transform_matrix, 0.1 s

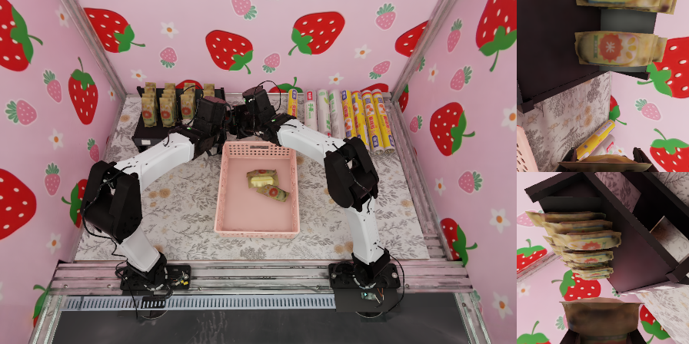R 462 103 178, 53 68 -50, -63 -7 -77, 32. L 450 132 186, 81 -2 -58, 58 1 81, 42. Camera -167 -3 889, 51 1 -86, -1 -100 -1
right matrix: 0.563 -0.631 0.534 0.462 -0.726 -0.069 0.684 0.103 -0.394 -0.773 -0.497 0.178; gripper: 0.032
left matrix: 0.014 0.580 0.815 0.450 1.000 0.008 -0.023 0.132 -0.019 0.815 -0.579 0.186; gripper: 0.042

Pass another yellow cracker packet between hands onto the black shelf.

right matrix: 0.563 -0.631 0.534 0.462 -0.726 -0.069 0.684 0.103 -0.395 -0.773 -0.497 0.179; gripper: 0.030
left matrix: 0.018 0.575 0.818 0.452 1.000 0.006 -0.026 0.131 -0.020 0.818 -0.575 0.188; gripper: 0.037
